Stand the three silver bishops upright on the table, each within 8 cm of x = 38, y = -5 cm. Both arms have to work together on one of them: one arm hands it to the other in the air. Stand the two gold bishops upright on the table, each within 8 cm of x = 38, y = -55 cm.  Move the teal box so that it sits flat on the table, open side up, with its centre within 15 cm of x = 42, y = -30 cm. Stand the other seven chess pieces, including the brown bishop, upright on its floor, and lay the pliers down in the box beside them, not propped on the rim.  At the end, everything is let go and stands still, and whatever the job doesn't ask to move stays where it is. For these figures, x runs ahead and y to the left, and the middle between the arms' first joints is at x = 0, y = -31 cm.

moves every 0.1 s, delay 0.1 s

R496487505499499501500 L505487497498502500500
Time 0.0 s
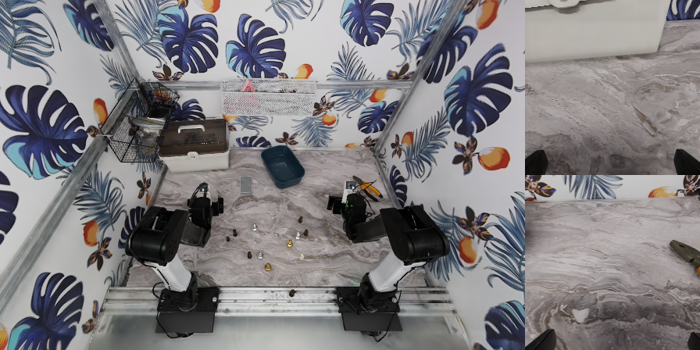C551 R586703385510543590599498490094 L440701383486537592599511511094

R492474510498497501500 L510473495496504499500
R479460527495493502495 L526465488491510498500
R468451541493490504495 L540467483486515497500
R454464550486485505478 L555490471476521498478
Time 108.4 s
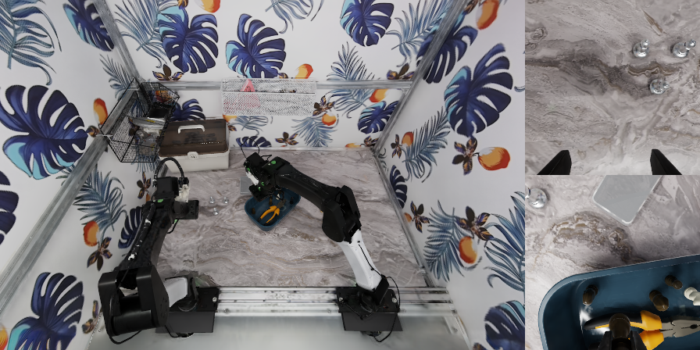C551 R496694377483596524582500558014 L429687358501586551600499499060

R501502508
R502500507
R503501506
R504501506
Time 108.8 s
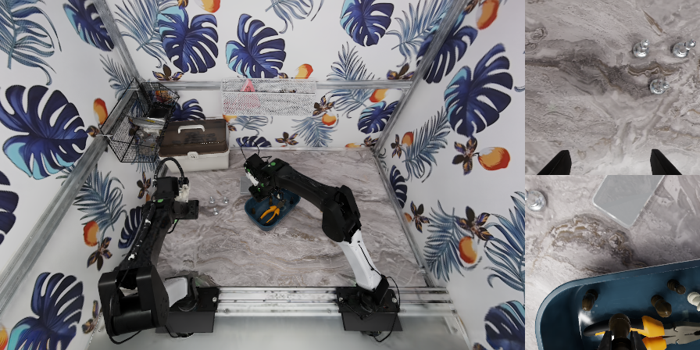C551 R495695378482595525582500558014 L429687358501586551600499499060

R504501505
R504501505
R504501504
R502501502
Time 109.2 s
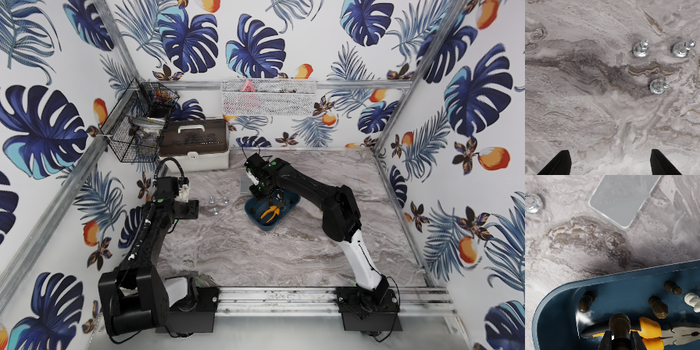C551 R496695379483595525582500557014 L429687358501586551600499499060

hold
hold
hold
R499509500
R500517500
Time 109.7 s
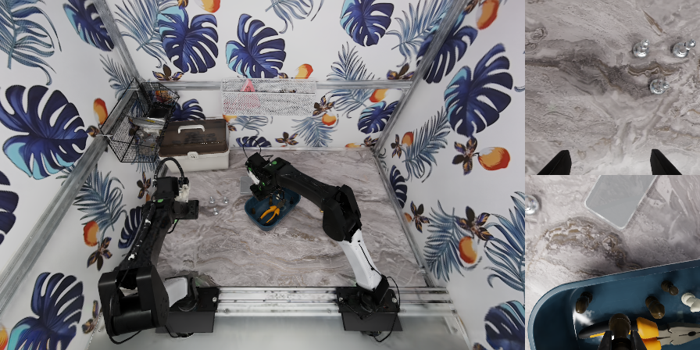C551 R497695380482595526583500556014 L429687358501586551600499499060

R501529500
R501535500
R498534503
R496531505
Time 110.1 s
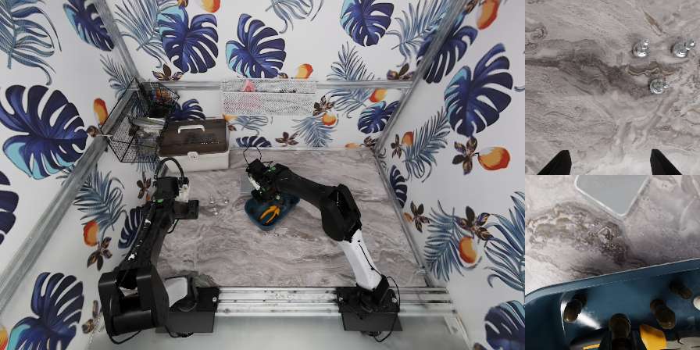C551 R498705378485596524583499556014 L429687358501586551600499499060

R496522506502500502490
R497515505
R497507504
R498503504
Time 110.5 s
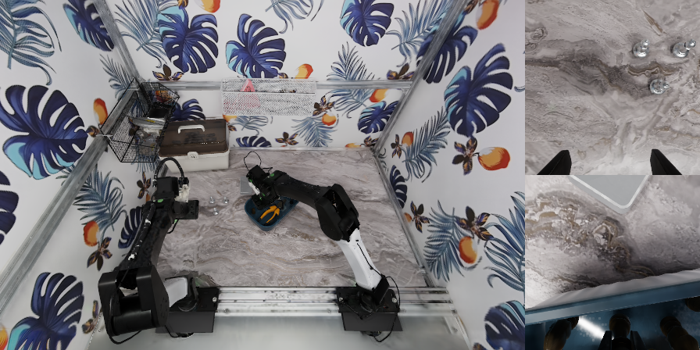C551 R497711379483595525583500556014 L429687358501586551600499499060

R500503502
R501504501
R502504500
R502504500
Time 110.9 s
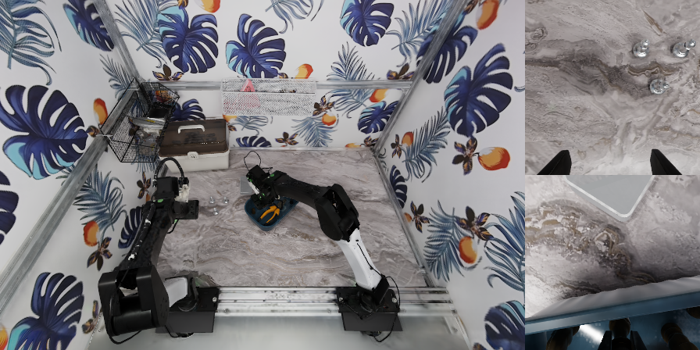C551 R497711380482595526583500556014 L429687358501586551600499499060

R502504499
R501503499
R500502499500500500514
R499500500500500500514
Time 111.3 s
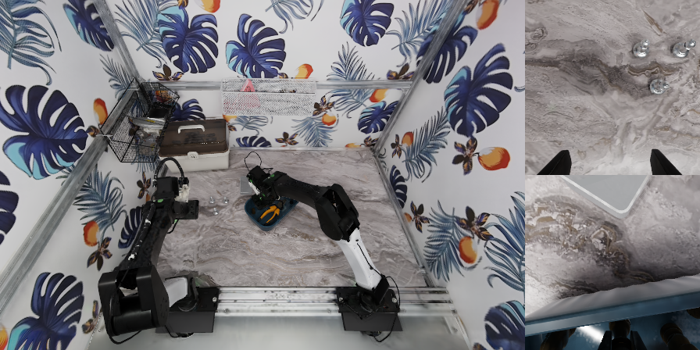C551 R497712380483595525583500556014 L429687358501586551600499499060

R499499500500500500512
hold
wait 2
R499486500
R499473500
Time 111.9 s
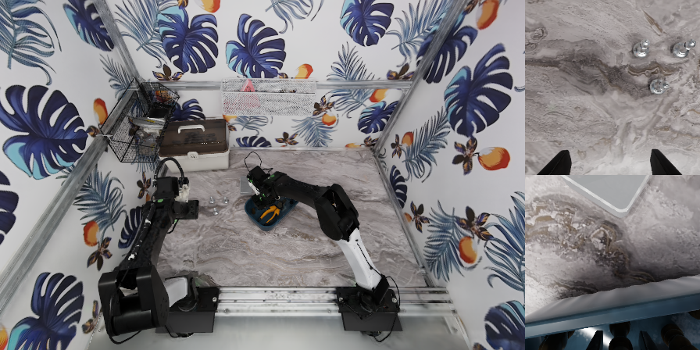C551 R497713380483595525583500556026 L429687358501586551600499499060

R499462500
R499456500
R508451496500501501500
R516446494500502501500
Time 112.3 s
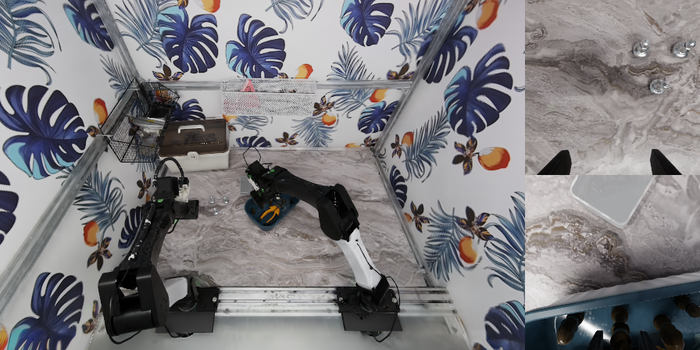C551 R496705380483595525583500556026 L429687358501586551600499499060

R537440488502506502500
R554429487505509504500
R572428484507513505517
R580434484508515505517
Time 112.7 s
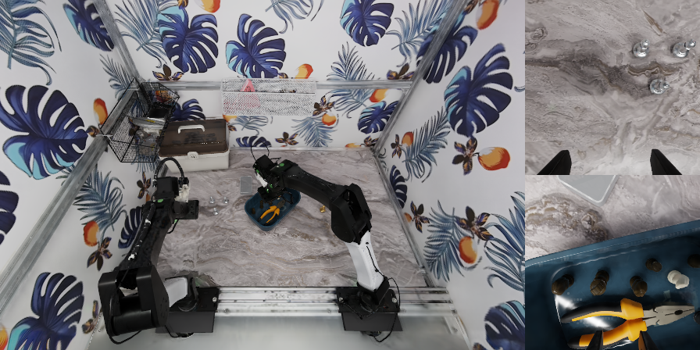C551 R511691376485595526587500550034 L429687358501586551600499499060

R583453483508515505522
R583468483508515504513
R582481483508515504511
R580485484509514504505
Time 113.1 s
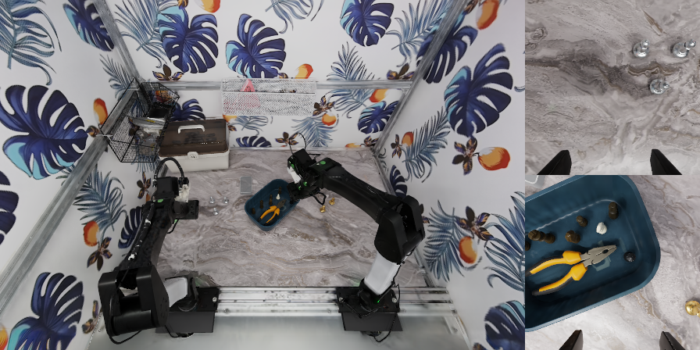C551 R540681370489594532594500533057 L429687358501586551600499499060

R578487485511514503500
R577487485511512503500
R576488486511511503500
R576489486511510502500
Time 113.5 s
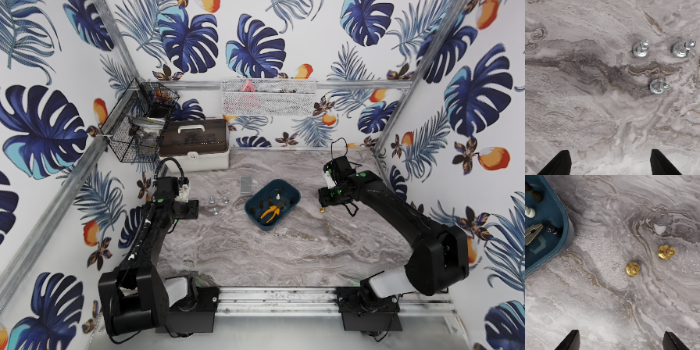C551 R569680364496592540599499513060 L429687358501586551600499499060

R568490486510508502500
R560491487510505501500
R540500491509501501500
R524509495507498501500
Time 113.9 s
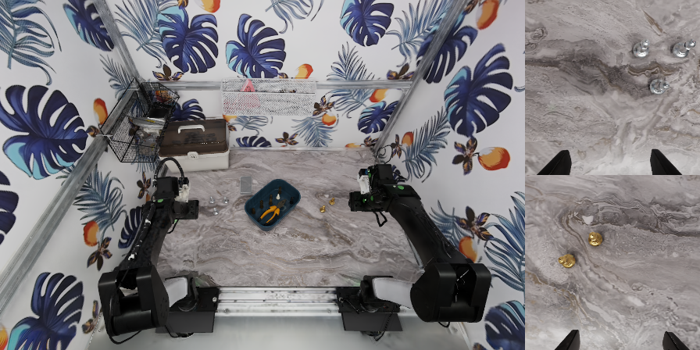C551 R594680359503589545600499496060 L429687358501586551600499499060

R506515499506495501500
R498515504506494501500
R496509506507495501500
R497503507507496501500
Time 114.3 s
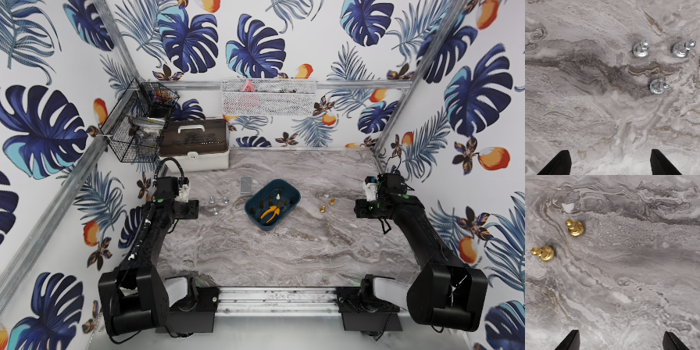C551 R595688357502590544600499498060 L429687358501586551600499499060

R497498507507497501500
R497495506506497501500
R497495504505498501500
R497494503505498501500
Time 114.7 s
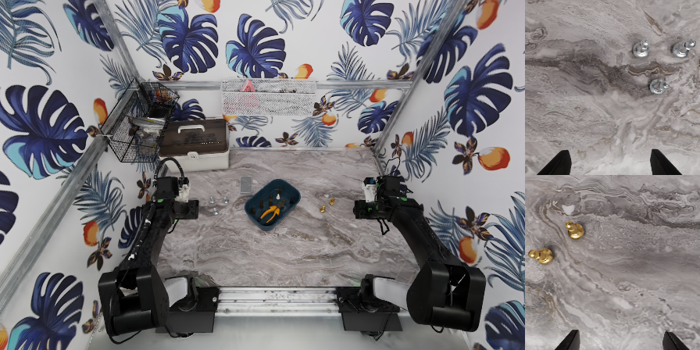C551 R595689358501589546600499499060 L429687358501586551600499499060

R497495502504498501500
R497495502504498501500
R498495502504498500500
R499495502503499500500
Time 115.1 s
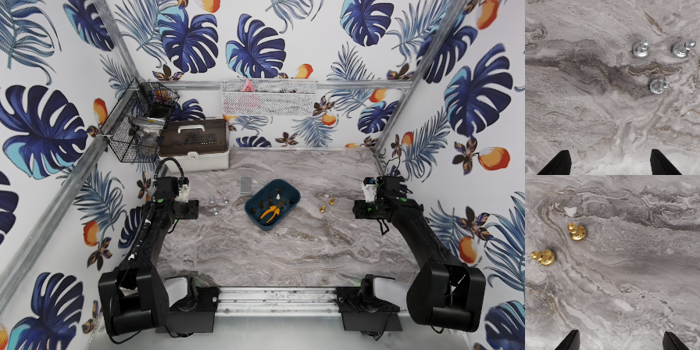C551 R595689358500588548600500500060 L429687358501586551600499499060

R499496501
R500498500
hold
hold
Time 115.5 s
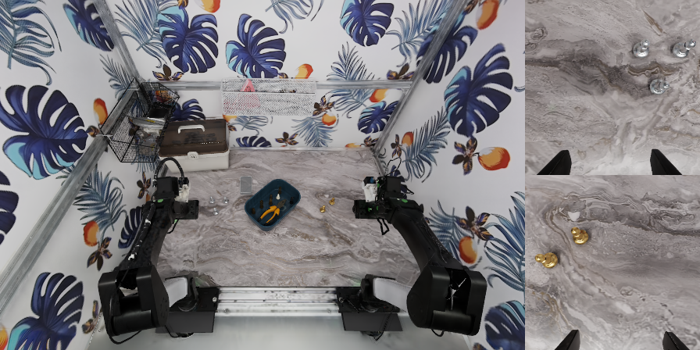C551 R595688358500587550600500501060 L429687358501586551600499499060

hold
hold
hold
hold
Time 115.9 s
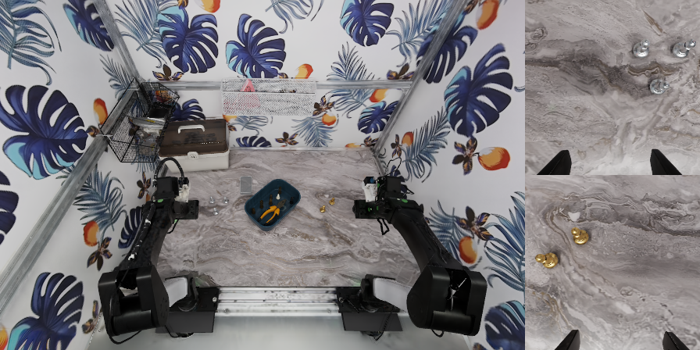C551 R595688358500587550600500501060 L429687358501586551600499499060

hold
hold
hold
hold
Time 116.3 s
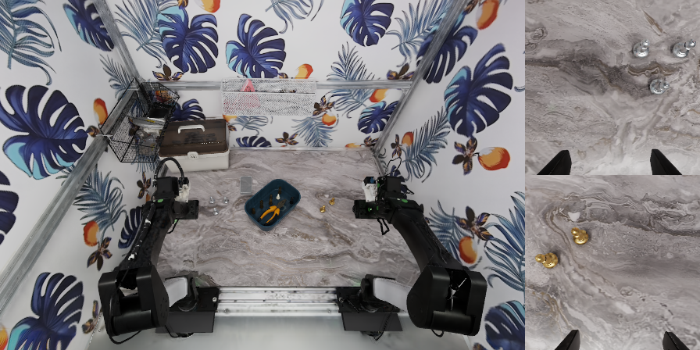C551 R595688358500587550600500500060 L429687358501586551600499499060

hold
hold
hold
hold
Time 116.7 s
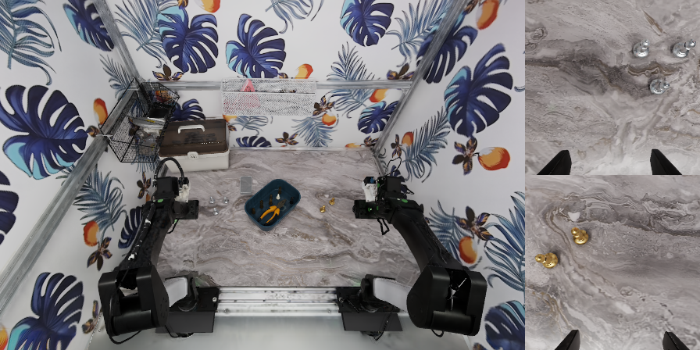C551 R595688358500587550600500500060 L429687358501586551600499499060

done
